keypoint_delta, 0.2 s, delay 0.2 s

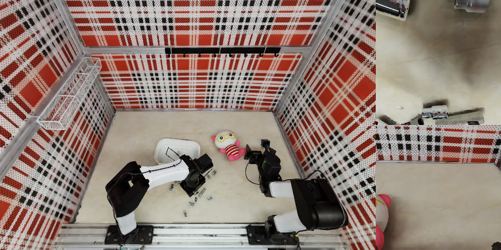R 358 770 492, 7 22 97, 100 -4 -6, 87. L 31 843 301, 12 99 0, 74 -9 67, 41. Camera 886, 0 77 64, 100 0 0

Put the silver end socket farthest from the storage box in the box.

R500500500 L501520498510498495502499490
